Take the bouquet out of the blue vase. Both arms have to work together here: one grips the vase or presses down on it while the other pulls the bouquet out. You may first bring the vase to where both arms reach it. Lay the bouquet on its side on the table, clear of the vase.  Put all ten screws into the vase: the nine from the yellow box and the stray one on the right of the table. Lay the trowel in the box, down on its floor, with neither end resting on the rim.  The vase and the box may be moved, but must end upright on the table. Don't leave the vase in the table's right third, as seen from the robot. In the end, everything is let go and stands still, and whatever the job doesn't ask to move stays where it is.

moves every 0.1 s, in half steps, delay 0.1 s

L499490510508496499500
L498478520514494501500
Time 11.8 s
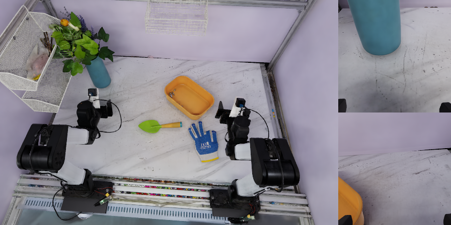C560 R569700377509517598599504491088 L416708388497539592600506501089

L493452543532486501500
L491424563548478502500
L489394583564472501500
L483368594576466500500
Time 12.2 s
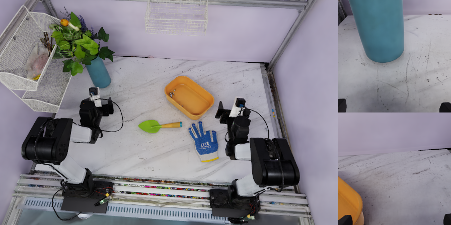C560 R569700377509517598599504491088 L416707394490528595599509508089

L481366584576468498500
L479374568570470498500
L481400544556476498500
L484420527542482499500
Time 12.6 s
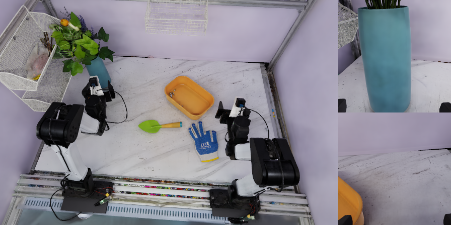C560 R569700377509517598599504491088 L415693406478499597597504522089

L489446513528488500500
L494464506518492501500
L498478504510494501500
L500486504506496502500
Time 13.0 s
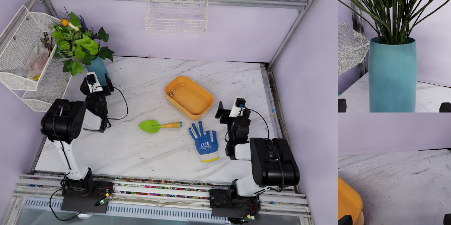C560 R569700377509517598599504491088 L413688408473489596596501527089

L500488504506498502500
L500488504506498502500
L500490504
L500494502
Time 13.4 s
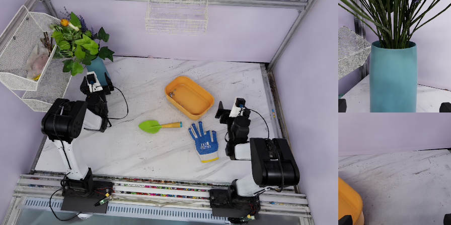C560 R569700377509517598599504491088 L413687408472487595596501528089

hold
hold
hold
hold
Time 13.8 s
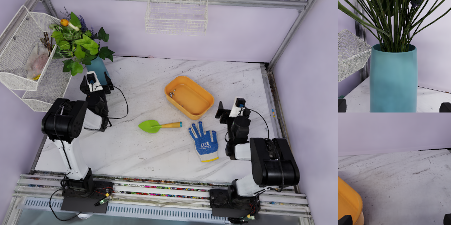C560 R569700377509517598599504491088 L413686408472486595596501528089

L496502520
L489502539
L477504568
L471512587
L466518597492502501500
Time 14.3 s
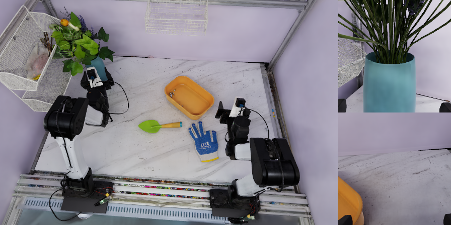C560 R569700377509517598599504491088 L411684417471482594596500530089

L470524597490504499500
L482526576488506499500
L487528557488506499500
L492528531488506497500
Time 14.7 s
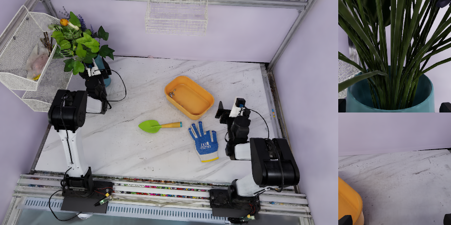C560 R569700377509517598599504491088 L407684430471482594595501530089

L495524516490504497500
L496520506492504497500
L496516504494504496500
L496514504496504496500
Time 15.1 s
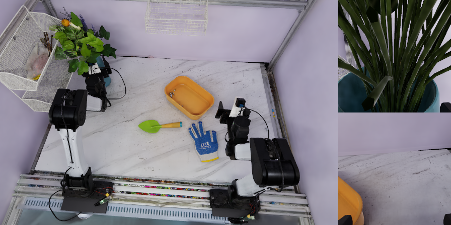C560 R569700377509517598599504491088 L407685432472485595596502529089

L496514504496502496500
L496512502
L496508502
L498504502
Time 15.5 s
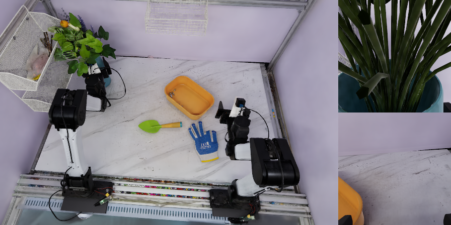C560 R569700377509517598599504491088 L407687432472487595596501528089

hold
hold
hold
hold
R490494501502494500500 L500498498500500502472
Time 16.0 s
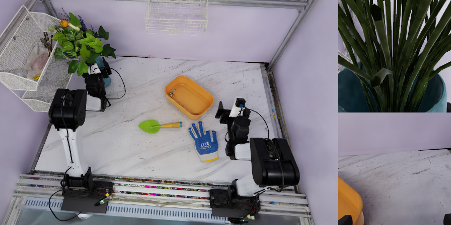C560 R569700377509517598599504491088 L407687432472487595596501528089

R480490504502488502500 L500498498500500502472
R458478505504476504500 L502498500500500502482
R441464509506464504500 L502498500500500502482
R415446513510450505500 L506480498500500502482
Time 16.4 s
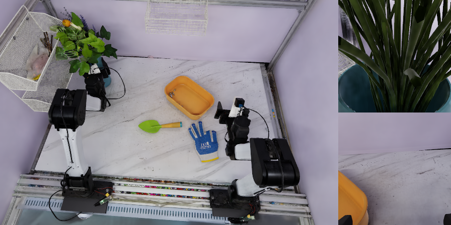C560 R566699377501517598600505498088 L406687432472487595596500528079

R397434518515438507500 L508462495
R383430517515430509500 L530434480500512502490
R373432514515424509500 L551408466500522502490
R366434511513422509500 L591412439502548500490
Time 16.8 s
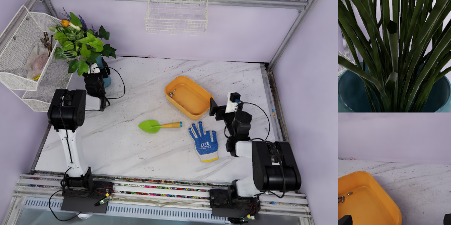C560 R552689380472509596596507527088 L408687431475492596597502526079

R366436509511422509500 L628418424510570499490
R368444505509420509500 L650430414516586497490
R370446502507420509500 L657436411518592495490
R372448500507422509500 L659432407519594492490
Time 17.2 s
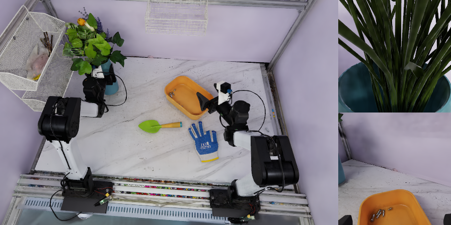C560 R534679384439500579579507561088 L425686420509499600600502491079

R373442496509422509500 L661424401523596490490
R377440494509422509500 L664426397521598488490
R383440493511424509500 L662428393521598488490
R395444492509430509500 L654428391521596488490
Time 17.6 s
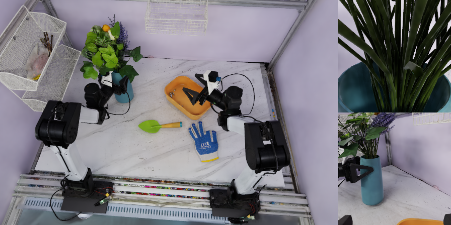C560 R516670387414493551550506586088 L447686408552499585585495448079

R403452490507436507500 L644430390523592490490
R421462486504446506500 L620432400521580490490
R435468487502454504500 L601436414521568490490
R455478488500466502500 L573440438521550492490
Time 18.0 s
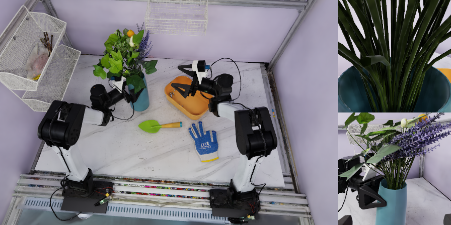C560 R503663388404487524524502597088 L467684395582496557557491418079

R465484493498474502500 L553442458521536492490
R479494494496484500500 L528446474521520492490
R486498497496490500500 L515448485521512492490
R490502497494494500500 L507450491519506492490
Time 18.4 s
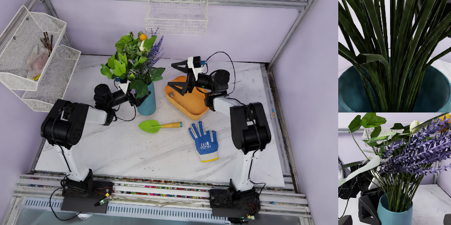C560 R500661387402486514514500599088 L472683390589495545544491411079

R490502501496496500500 L506450494519502492490
R490502503 L504448496519502492490
R490504503 L504450496520500494490
R492504503 L502454498520500494490
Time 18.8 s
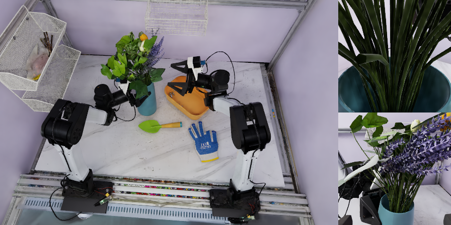C560 R499661387402486513513501599088 L473682390590493544543492410079

R496504502 L502460498516500495490
L500468498512500497490
L500478498506500498490
L500488496
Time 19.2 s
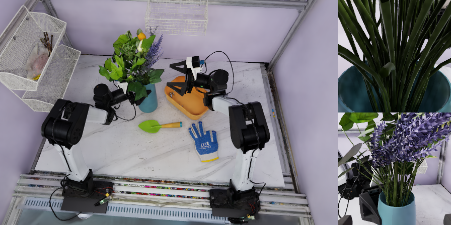C560 R499661387402486513512502599088 L473678390590489543543497410079

L500492498
L498496498
hold
hold
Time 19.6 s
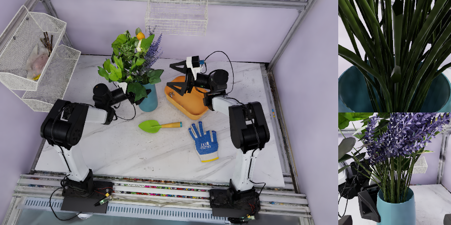C560 R499661387402486513512502599088 L473677389590488542542498409079

hold
L500506500
L500506500
L500504500
L500506500
L500504500
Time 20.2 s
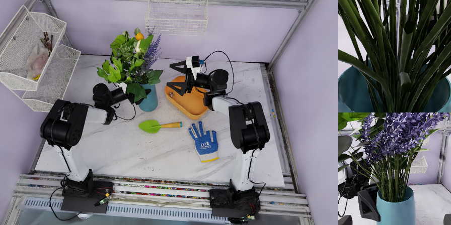C560 R499661387402486513512502599088 L473677389590488542542498409079

L500504500
L500504500
L500504500
hold
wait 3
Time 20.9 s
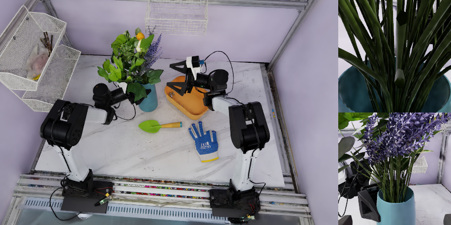C560 R499661387402486513512502599088 L473677389590488542542497409079

R486500501
R470500502
R442500505
R420502508
R411502515
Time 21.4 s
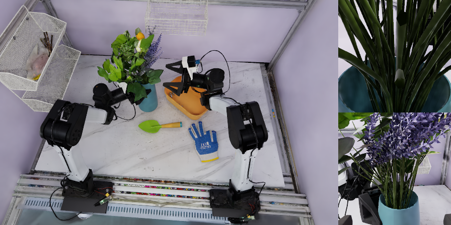C560 R491661386401487509509502600088 L473677389590488542542497409079

R409504521498508500500
R420506524498510500500
R426506526498510500500
R446506524498510500500
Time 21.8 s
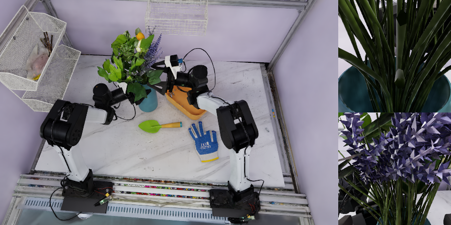C560 R476661387401487509508502600088 L473677389590488542542497409079

R462506521498510500500
R481504518500510500500
R493500513502508500500
R499498510502506500500
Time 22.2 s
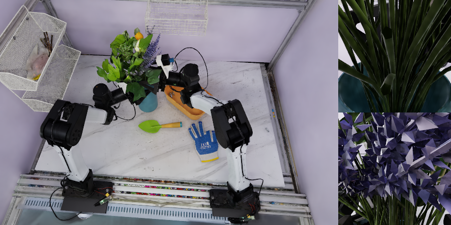C560 R472662389401487511511504599088 L473677389590488542542497409079

R498498506
R498496506502504502460
R500494506504504502460
R500494504504504502460
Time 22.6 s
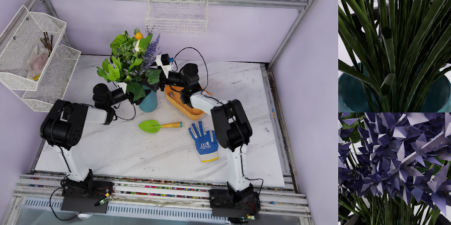C560 R472662389402488512512504599049 L473677389590488542542497409079

R500496502502502502466
R500496500502502502472
R500496500502500502475
R500498498502500502475
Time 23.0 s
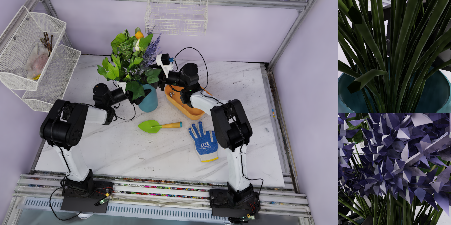C560 R472662390402487513513503599041 L473677389590488543543497410079

R500498498502500500475
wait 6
R500480498
R500462498
R500420498500500502490
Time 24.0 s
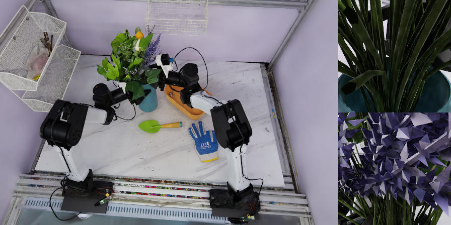C560 R471662390402488513513503599041 L473677389590488543543497410079

R502378498
R504334494503500508490
R507302489505500510490
R509294485505500510490 L502502496
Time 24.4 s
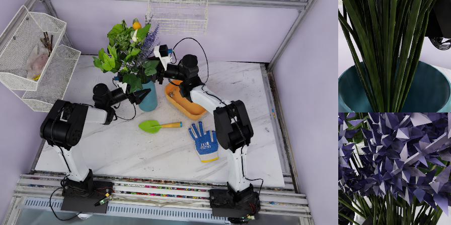C560 R470646392402486513513503599041 L473677390589488545545497411079

R509304485500500506490 L502502496
R509316487498500504490 L504502494
R511324487498500504490 L504502494
R553370484496502504490 L504502494
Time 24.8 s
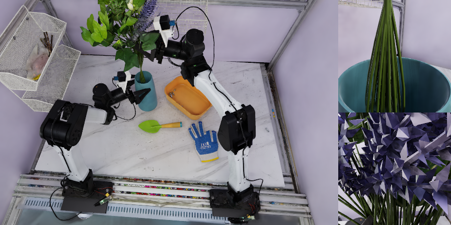C560 R471613390402481511512498599041 L473677390589488544544497410079

R592434491488504501490 L504502496
R614528501464518501490
R639558501457532509490 L496500506
R627560482458546521490 L495500508
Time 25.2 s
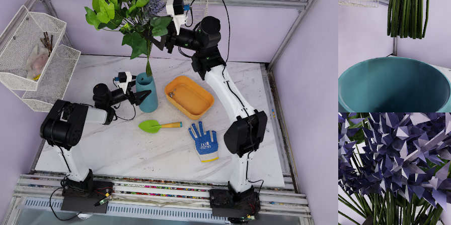C560 R486614390404483523521511597041 L474677388591489541541497409079

R610536471464554531490 L495498508
R597554480459558533490 L495490510506494498490
R596564496457566536490 L495492510
R603560504457572536490 L497498508
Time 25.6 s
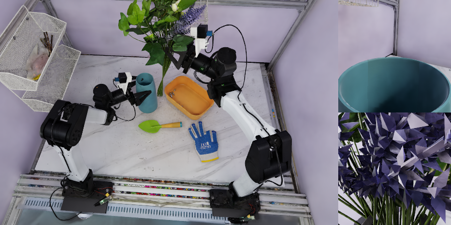C560 R500628385417483553545535582040 L473677388590488541542498409079

R606550502459574537490 L498502506
R609546503461574539490 L500502504
R611554509459574539490 L500502504
R614568523457572538490 L500504504
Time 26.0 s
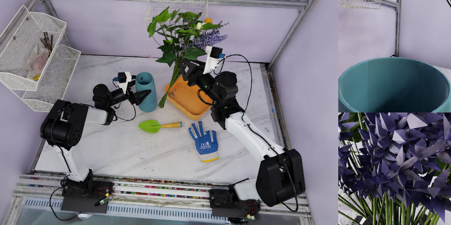C560 R514639384443489582563558552040 L473676389590487542542499409079

R615580531453572538490 L502506502
R618588541451570538490 L502506500
R618590545451570540490 L500508500
R621596557451570540490 L500508502
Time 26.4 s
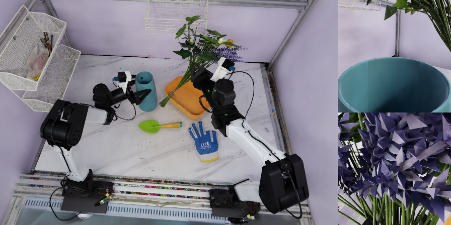C560 R527652389474505597564576513040 L473676389590487542542499409079

R624604568449570540490 L500508500
R627600582449570540490 L500506500
R625590586453570542490
R621588589455568544490
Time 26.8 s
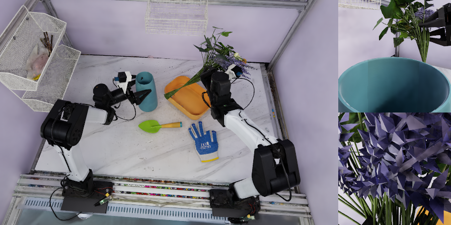C560 R544670402505531595548582470040 L473677389590487542542499409079

R619596587453568542490
R619604583449568542490
R619608579447568542490
R610610565449564538490
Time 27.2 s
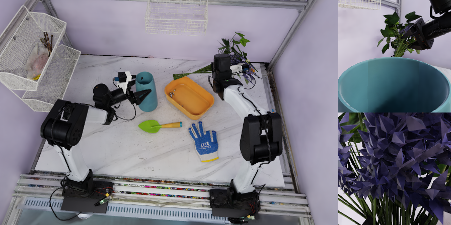C560 R561684421526555579517578440040 L473677389590487542542499409079

R602614550451560536490
R582616526458546527490
R565612509464536521490
R548608494473524514490
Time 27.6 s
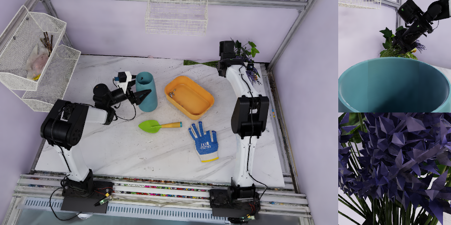C560 R574699433534572560491566426040 L473677389590488542542498409079

R536596497481518512490
R526574496489512509490
R520552502496508506490
R516524503500506506490
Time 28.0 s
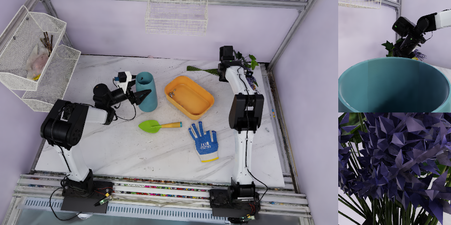C560 R577712433535578552485559421040 L473677389590488542542498409079

R516516501500504506490
R516520499498504506490
R514520497498504504490
R514520497498504504490
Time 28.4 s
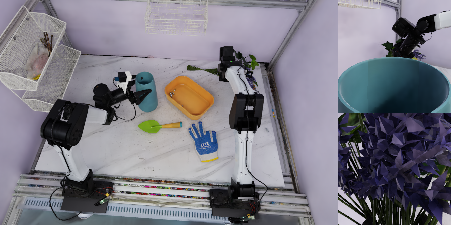C560 R577712433535577553485561422040 L473677389590488542542498409079

R514520495498504504490
R512520495498504504540
R507520493496504504540
R502516494496502502538
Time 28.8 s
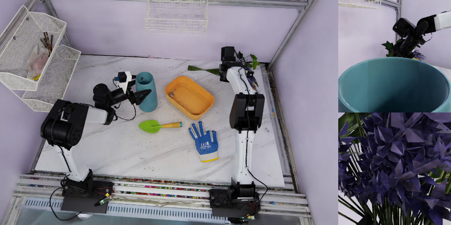C560 R579713434535577553482561423078 L473677389590488542542498409079

R498510494496500502510
R496506496496498500505
R498502496
R498502496
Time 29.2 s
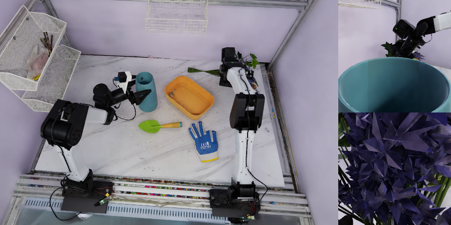C560 R579714433535578552481560422087 L473677389590488542542498409079

hold
hold
hold
R496482494
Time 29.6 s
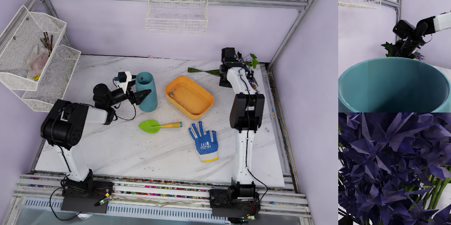C560 R579714433535579551481559422087 L473677389590488542542498409079

R491466489
R482428475
R475390464
R475352444502490496500
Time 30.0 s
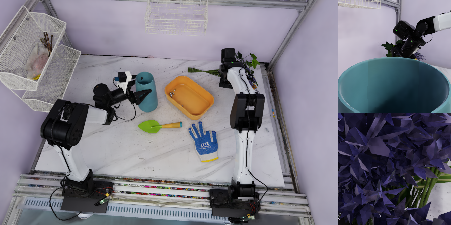C560 R579714430534581548481556419087 L473677389590488542542498409079

R474324432502480494500
R501366418491450489500
R527424410479426484500
R543482404466406479500
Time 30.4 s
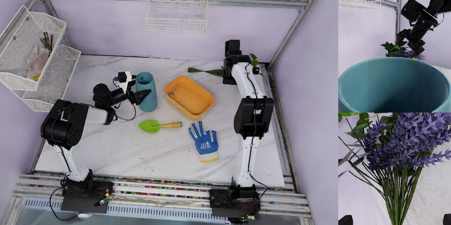C560 R576694418528582550498552415087 L473677389590488542542498409079

R559504415466396477500
R554500421468388476500
R540490421470382476500
R536480419472380478500
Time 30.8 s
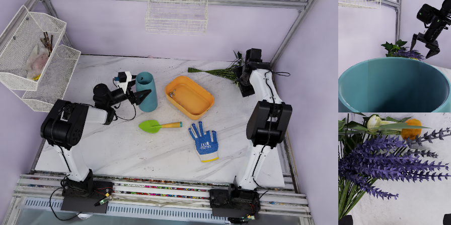C560 R589701403514591539542530415087 L473677389590488542542498409079

R535480413470378478500
R539486407468380478500
R540490402466380479500
R543490406466380479500
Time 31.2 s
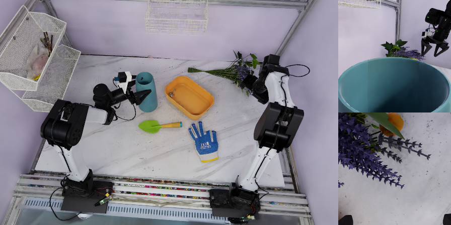C560 R599704389504597525583511445087 L473677389590488542542498409079

R545492408468382478500
R545502414470392480500
R545516414470404482500
R547530414473416484500
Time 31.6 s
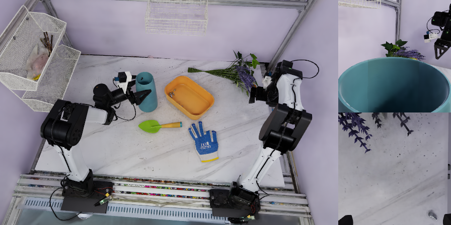C560 R607705377502599512600498492087 L473677389590488542542498409079

R547538414475424484500
R550538418479432486460
R554532427485436483460
R555520439491442483465
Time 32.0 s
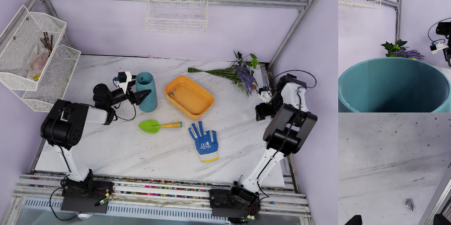C560 R614716363503600496597498525048 L473677389590488542542498409079

R554514448495446482486
R545504464499456484493
R536496477501464486500
R525484492503476490500
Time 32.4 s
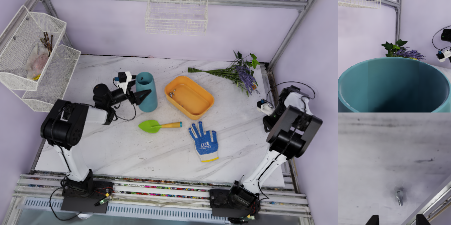C560 R621722354508599492589496546035 L473677389590488542542498409079

R516476499505486492500
R508474501506492494500
R504474500506496494500
R504474498506498496500
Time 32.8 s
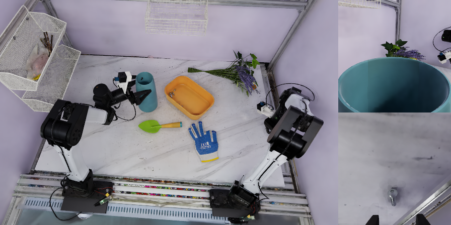C560 R622723355511599493586495551035 L473677389590488542542498409079

R502474498504500496500
R502476498
R502486498
R500496496
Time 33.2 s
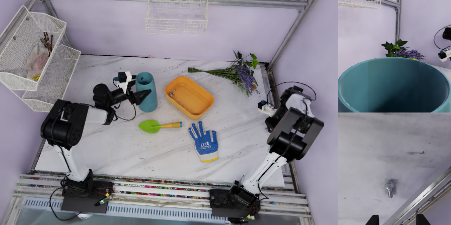C560 R623719355513599496585491551035 L473677389590488542542498409079

R498500496
R498500496
hold
hold
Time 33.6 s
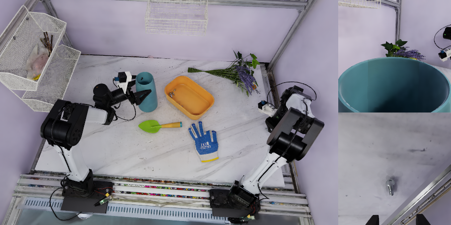C560 R623719354513599495585492551035 L473677389590488542542498409079

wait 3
R498506504
R497510508502500502500
R495514510
R493520511502500506500
R491524513500500506500
R489528513500500506500
R489532515501500508500
R489536515503500510500
